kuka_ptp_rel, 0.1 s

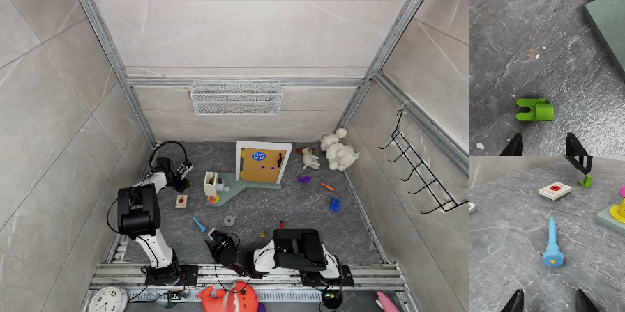R joints 86 123 46 52 36 17, 133 158 37, 64 69 -34, 72 -69 -2, 46. L joints 10 104 61 -25 20 40, 404 315 53, 43 -29 -86, -56 -83 0, 36. Camera -120 63 901, 64 0 -77, 0 -100 0

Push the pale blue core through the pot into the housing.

R: PTP_REL {A1 -0.21, A2 0.63, A3 0.62, A4 0.13, A5 -0.21, A6 -0.13}
R: GRIP(44.2)
L: GRIP(36.7)
